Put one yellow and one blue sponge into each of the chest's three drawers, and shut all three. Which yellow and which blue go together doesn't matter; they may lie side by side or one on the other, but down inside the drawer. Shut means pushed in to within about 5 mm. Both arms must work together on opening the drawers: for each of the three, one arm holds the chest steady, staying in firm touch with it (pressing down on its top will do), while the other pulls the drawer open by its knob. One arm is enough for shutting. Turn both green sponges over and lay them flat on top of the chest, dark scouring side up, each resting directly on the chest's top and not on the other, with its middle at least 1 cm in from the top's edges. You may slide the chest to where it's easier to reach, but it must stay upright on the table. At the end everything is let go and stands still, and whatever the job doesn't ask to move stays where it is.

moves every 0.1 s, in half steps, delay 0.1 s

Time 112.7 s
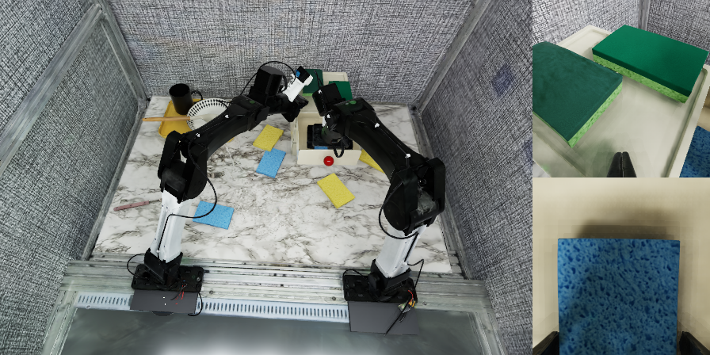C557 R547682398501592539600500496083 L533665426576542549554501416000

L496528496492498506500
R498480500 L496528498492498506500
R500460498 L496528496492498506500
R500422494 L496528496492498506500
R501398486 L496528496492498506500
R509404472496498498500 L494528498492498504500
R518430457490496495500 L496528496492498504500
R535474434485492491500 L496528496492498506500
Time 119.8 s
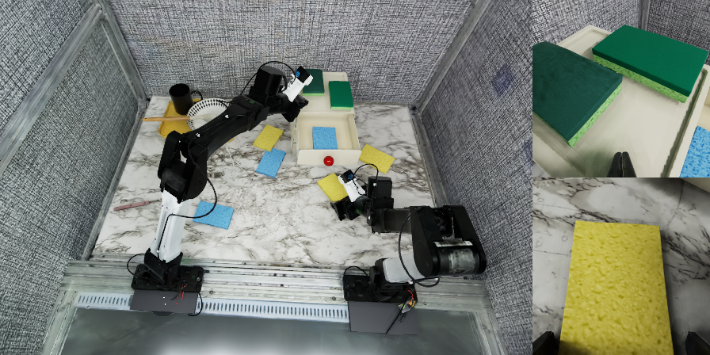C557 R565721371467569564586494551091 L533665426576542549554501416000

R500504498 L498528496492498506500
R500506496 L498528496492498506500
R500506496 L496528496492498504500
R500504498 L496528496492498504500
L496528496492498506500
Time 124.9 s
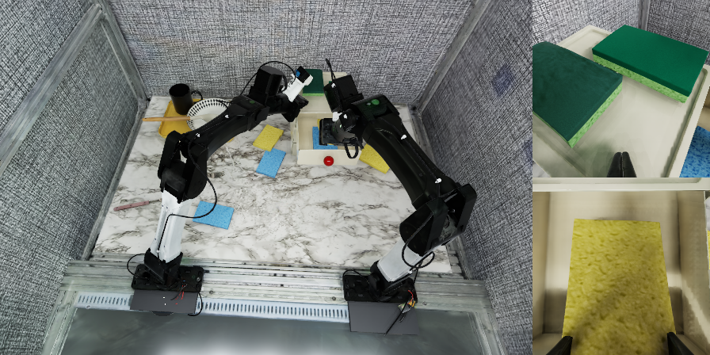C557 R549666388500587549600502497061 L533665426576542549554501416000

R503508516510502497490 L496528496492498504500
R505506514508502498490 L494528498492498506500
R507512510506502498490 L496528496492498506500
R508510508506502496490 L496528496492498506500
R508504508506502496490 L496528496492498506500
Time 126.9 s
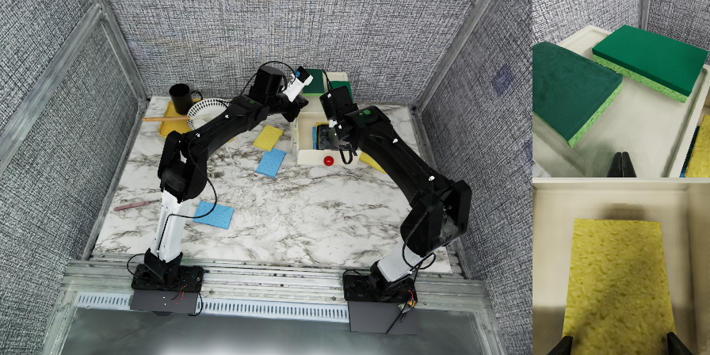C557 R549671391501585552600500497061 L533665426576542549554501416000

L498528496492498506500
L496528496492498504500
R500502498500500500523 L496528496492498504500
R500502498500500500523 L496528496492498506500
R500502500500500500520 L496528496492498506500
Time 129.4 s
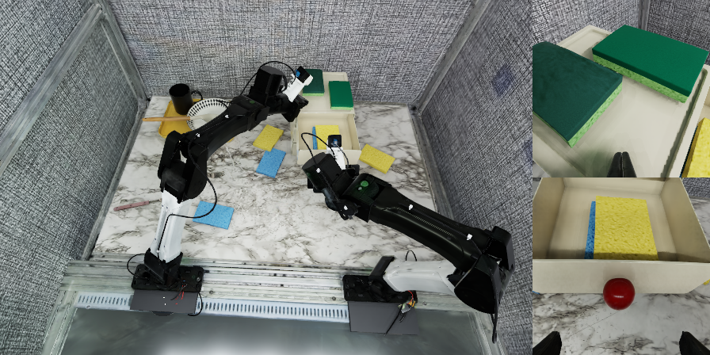C557 R546675368509552585600492494083 L533665426576542549554501416000

R490502533549494515500 L496528496492498504500
R494494532545494514500 L496528496492498506500
R495478548537496514500 L496528496492498506500
R495470562529498513500 L496528496492498506500
R490464583521498511500 L496528496492498506500
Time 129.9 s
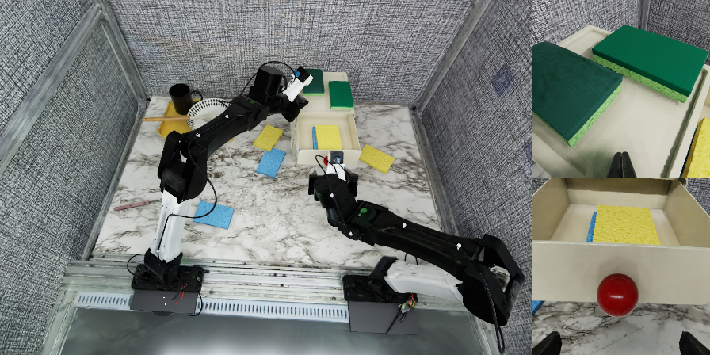C557 R548678373506536593600497495083 L533665426576542549554501416000

R483478591512496507500 L496528496492498506500
R479482597508492506500 L496528496492498504500
R475470603508492508500 L496528496492498504500
R476466585510490507500 L496528496492498506500
R476466585510490507500 L496528496492498506500
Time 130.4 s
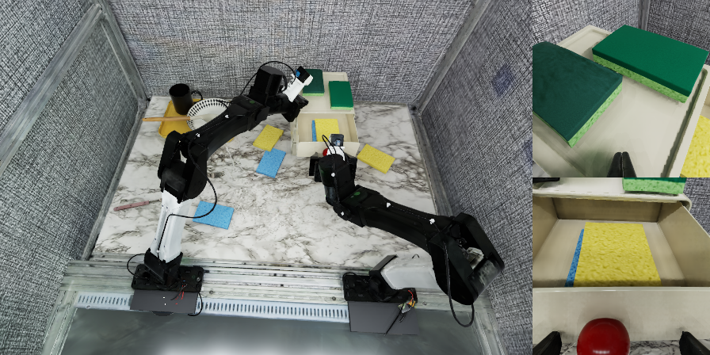C557 R549679389507536593600496493083 L533665426576542549554501416000

R479470589510492507500 L496528496492498506500
R480474585508494508500 L496528496492498506500
R482476585508494508500 L496528496492498504500
R484478579508492508500 L496528496492498504500
R486480575508494506500 L496528496492498506500
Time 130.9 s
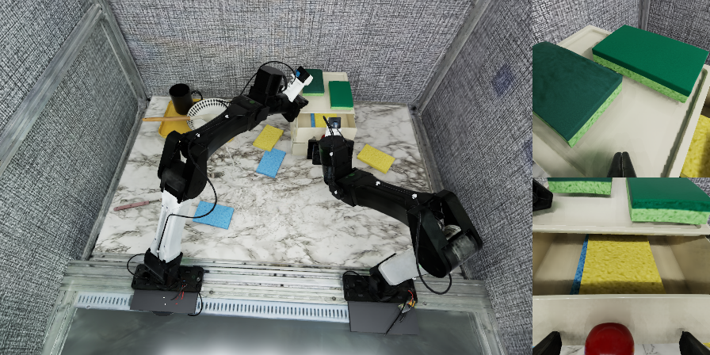C557 R549678403506535594600497495083 L533665426576542549554501416000

R485482567508494506500 L498528496492498506500
R487482559508494506500 L496528496492498504500
R487484553506494506500 L496528496492498506500
R488486547506496506500 L496528496492498506500
R488486537506496506500 L496528496492498504500
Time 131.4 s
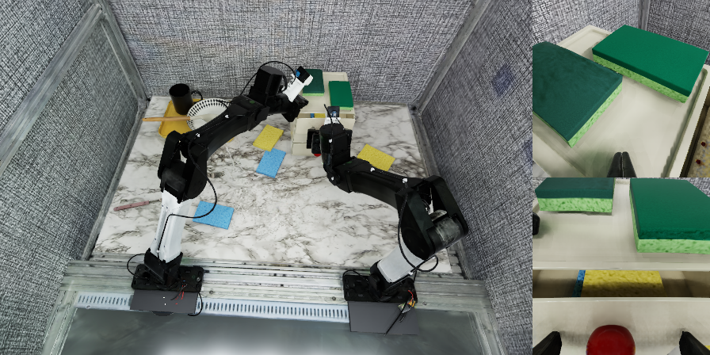C557 R548677411505534594600498496083 L533665426576542549554501416000

R490488533506496504500 L496528496492498506500
R490490535506496504500 L496528496492498506500
R490490539506496504500 L496528496492498506500
R490490539506498504500 L496528496492498504500
R490490535506496504500 L496528496492498504500
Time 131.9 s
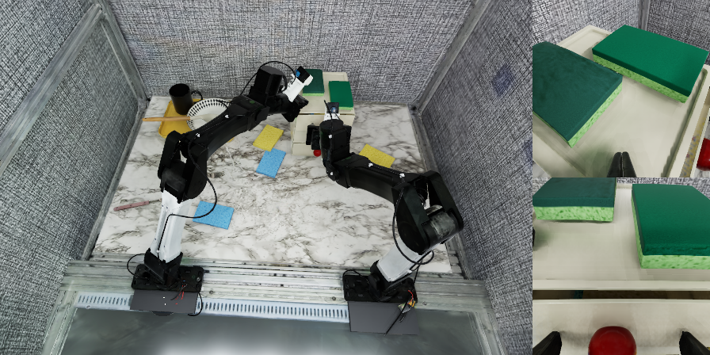C557 R548677414505534594600498496083 L533665426576542549554501416000

R491490528506496504500 L496528496492498506500
R491490524506496506500 L496528496492498506500
R491490522504498506500 L496528496492498506500
R491492522504498506500 L496528496492498506500
R493492520504498504500 L496528496492498504500
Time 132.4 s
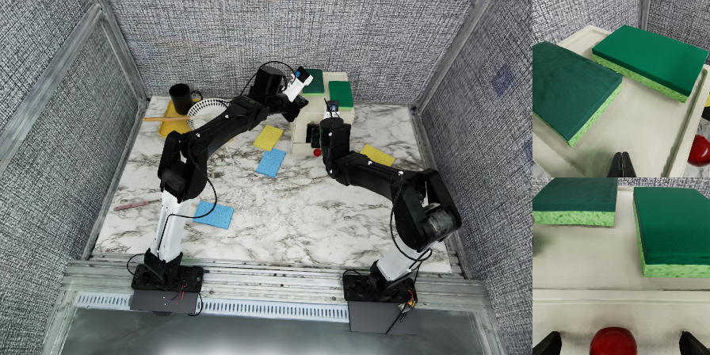C557 R548676415504533594600498497083 L533665426576542549554501416000

R493496520 L496528496492498504500
R495496516 L496528496492498506500
R495496510 L496528496492498506500
R496494508 L496528496492500504500
R500494508 L496528496492500504500
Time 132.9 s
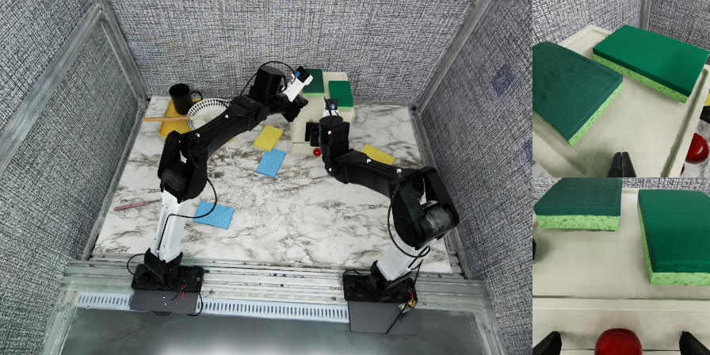C557 R547677417502534594600499498083 L533665426576542550555502416000

R500494506 L498528494492500504500
R502492506 L500528492492500504500
R502492506 L498528494492500504500
R502492504 L496528494492500504500
R502494504 L496528494492500504500
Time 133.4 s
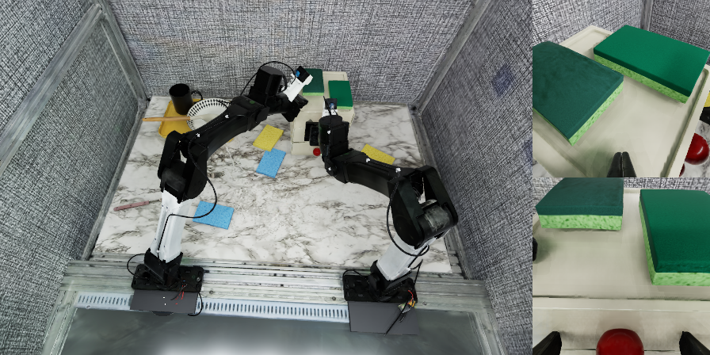C557 R547677417502533594600499498083 L533665427576542551555502416000

R502494502 L498528492490502505500
R502494502 L498528492490502505500
R502494502 L498528492490502505500
R502494502 L498528492490502505500
R502494502 L498528492490500507500
R502494502 L498528492490500507500
R502494502 L498528492490500507500
R502494502 L498528492490502505500
R501494482502502502477 L498528492490502505500
R502494462502502502477 L498528492490502505500
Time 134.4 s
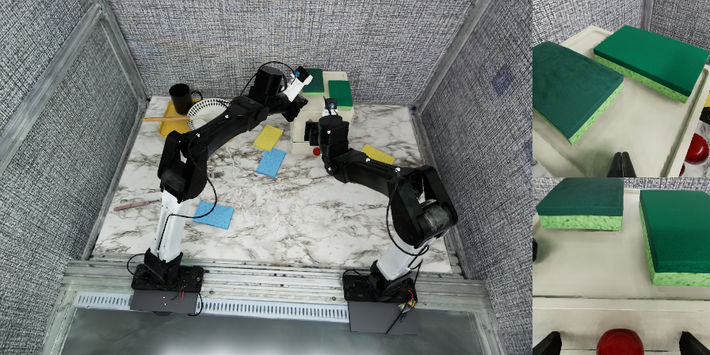C557 R547677417502533594600499498074 L533665427576541551555502416000

R501508438502502502486 L498528492490500505500
R500524416500504500500 L498528492490500507500
R494550422 L498528492490500505500
R491568440500504500500 L498528492490502505500
R496574456 L498528492490502505500
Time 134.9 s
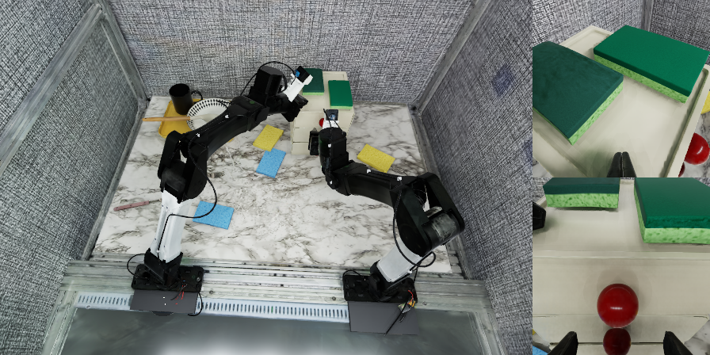C557 R547681409503530595600500496060 L533665427576541551555502416000

R499582472 L498528492490502505500
R497584480496500498500 L498526492490502505500
R497564482 L498528492490500507500
R498540496 L498528492490500507500
R499522510496496500500 L498528492490500507500
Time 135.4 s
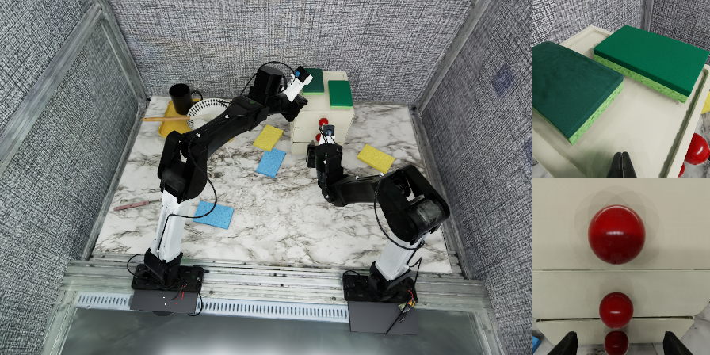C557 R547693408505529595600500495060 L533665427576541551555502416000

R497518516494496498500 L498528492490502505500
R497518518494496498500 L498528492490502505500
R497516512492496496500 L498528492490502505500
R494520506492494496500 L498528492490502505500
R496522504490494495500 L498528492490500507500
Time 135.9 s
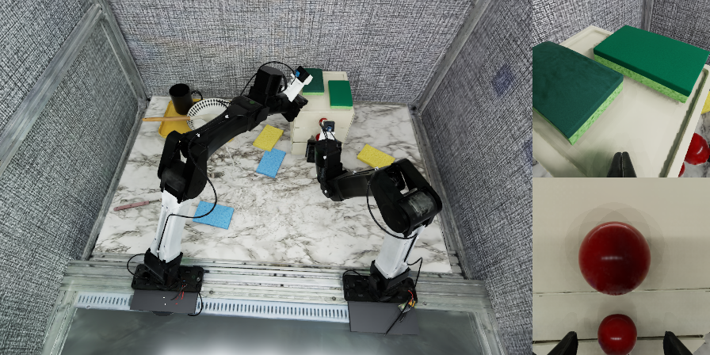C557 R547692414505528596600503495060 L533665427576541551555502416000

R496524502490494495500 L498528492490500507500
R496526502490496495500 L498528492490500507500
R496526502490496495500 L498528492490502505500
R496526496490496493500 L498528492490502505500
R495524490490496493500 L498528492490502505500
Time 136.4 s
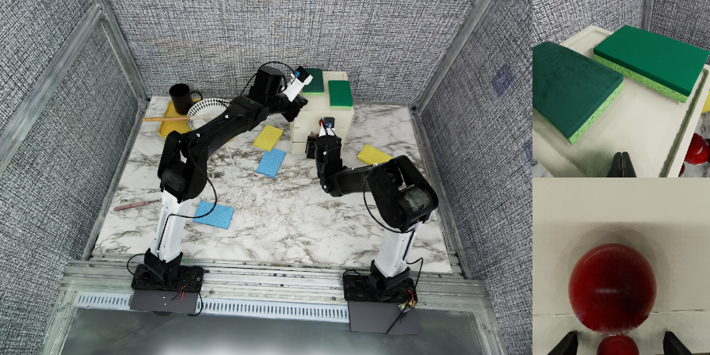C557 R547692417504527596600503495060 L533665427576541551555502416000

R495524486490496493500 L498528492490502505500
R495524486490496495500 L498528492490500507500
R495522486490496495500 L498528492490500507500
R495524486490496495500 L498528492490500507500
R497522486490496495500 L498528492490502505500
R497522486490496495500 L498528492490502505500
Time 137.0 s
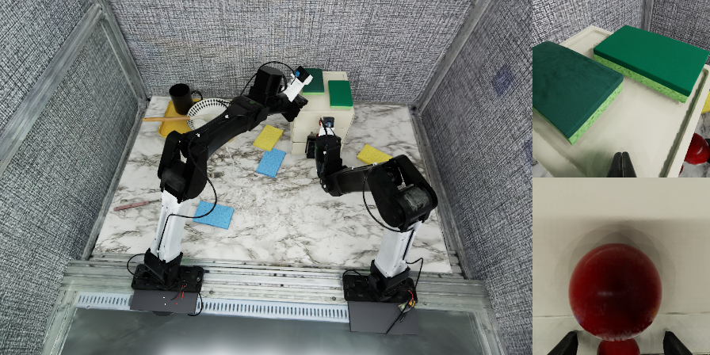C557 R547693417504529596600502496060 L533665427576541551555502416000

R499518488492498496500 L498526492490502505500
R499512490494498498500 L498528492490502505500
R502506492 L498528492490500507500
R502498496 L500528492490500507500
R500494498 L498528492490500507500
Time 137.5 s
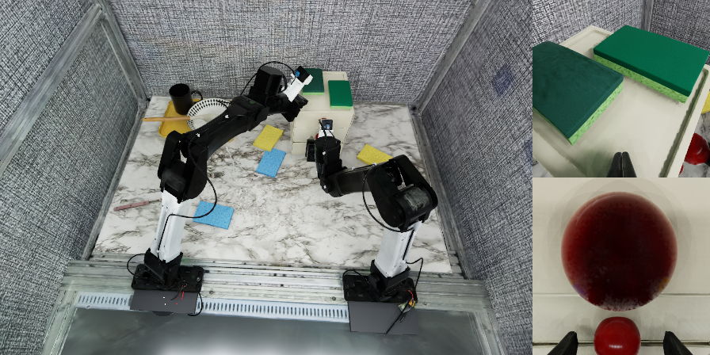C557 R547697416503533594600499497060 L533665427576541551555502416000

R500488500 L498528492490502505500
R500488500 L496528492490502505500
R500488500 L498528492490502505500
R500488502 L498528492490500505500
R500492502 L498528492490500507500
R500496502 L498528492490500507500
